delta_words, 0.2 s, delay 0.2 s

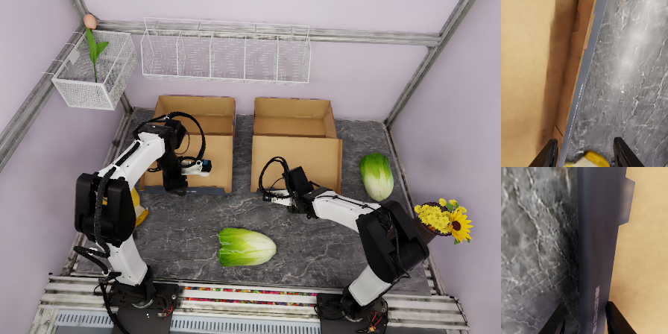R 175 872 456, 1 84 54, 2 -54 84, 37. L -211 799 447, 9 99 -6, 23 -8 -97, 50. Camera 908, 2 83 55, 100 -2 0

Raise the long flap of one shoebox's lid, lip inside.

R right 3 down 5 near 1 cw 1 close 1 L right 3 up 12 away 19 tipaway 16 ccw 17 tipright 10 open 1
